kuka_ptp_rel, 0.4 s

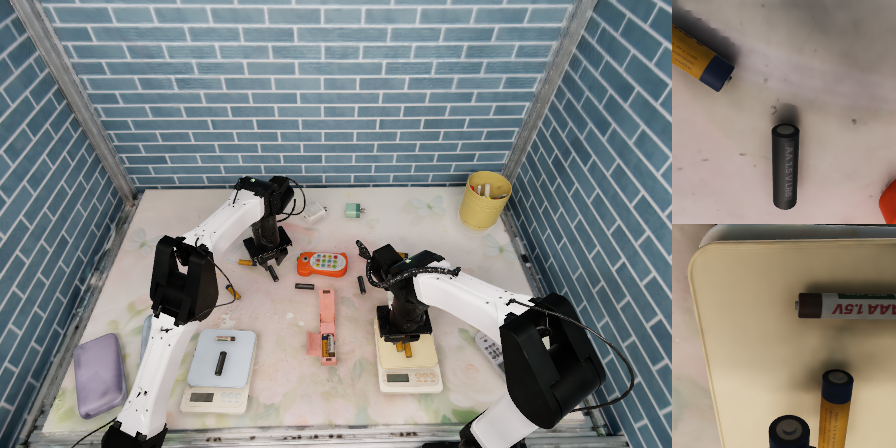R joints 29 89 58 -59 1 28, 223 -180 78, -1 -1 -100, 3 -100 1, 13. L joints -24 144 133 -80 0 -51, 439 110 57, -2 0 -100, 46 -89 -1, 29. Camera -143 -31 866, 66 -2 -75, -3 -100 1

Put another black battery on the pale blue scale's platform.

R: PTP_REL {A1 0.51, A2 2.36, A3 -3.35, A4 5.61, A5 0.25, A6 -0.20}
R: GRIP(0.0)
L: PTP_REL {A1 0.33, A2 0.88, A3 -6.59, A4 7.43, A5 -0.02, A6 0.83}
L: GRIP(30.2)
